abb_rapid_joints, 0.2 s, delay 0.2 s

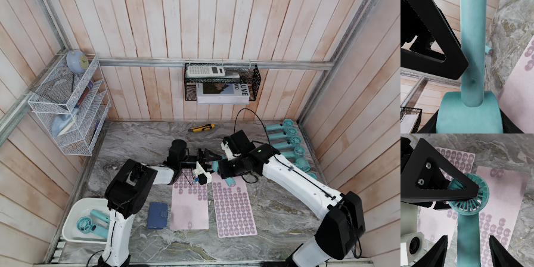R joints 34 94 81 -51 -2 19, 323 -80 175, 33 28 -90, 29 -94 -18, 57. L joints -27 123 67 46 62 81, 376 -58 145, 0 -100 -9, -31 8 -95, 53. Camera -93 48 896, 64 -3 -76, -2 -100 3
T_ROB_R: MoveAbsJ [34.2,93.6,80.7,-51.5,-2.3,19.2], vmax, fine, tool0;
T_ROB_R: g_MoveTo 57.0;
T_ROB_L: MoveAbsJ [-27.2,123.4,66.7,46.2,61.9,81.1], vmax, fine, tool0;
T_ROB_L: g_MoveTo 52.5;

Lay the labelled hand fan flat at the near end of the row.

T_ROB_R: MoveAbsJ [34.5,97.5,80.9,-50.3,-2.1,18.8], vmax, fine, tool0;
T_ROB_R: g_MoveTo 57.3;
T_ROB_L: g_MoveTo 11.2;
